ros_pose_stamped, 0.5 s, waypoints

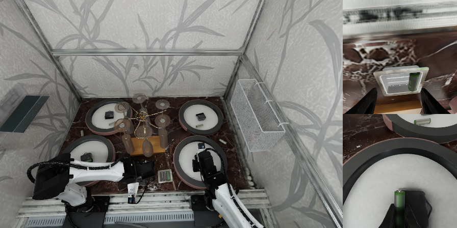R 216 -259 64, 73 7 -68, 10 -99 0, 14. L 122 81 38, 27 7 -96, 3 100 8, 63. Camera -139 -90 904, 63 -2 -78, -1 -100 1
right_pose: {position: {x: 0.2160, y: -0.2588, z: 0.0636}, orientation: {x: -0.916, y: -0.047, z: -0.398, w: 0.021}}
right_gripper: {position: 0.0137}
left_pose: {position: {x: 0.1225, y: 0.0810, z: 0.0377}, orientation: {x: 0.022, y: 0.990, z: 0.038, w: 0.135}}
left_gripper: {position: 0.0628}

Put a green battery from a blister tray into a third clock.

right_pose: {position: {x: 0.2180, y: -0.2569, z: 0.0476}, orientation: {x: -0.915, y: -0.057, z: -0.400, w: 0.024}}
right_gripper: {position: 0.0000}
left_pose: {position: {x: 0.1244, y: 0.0769, z: 0.0277}, orientation: {x: 0.017, y: 0.988, z: 0.047, w: 0.143}}
left_gripper: {position: 0.0637}
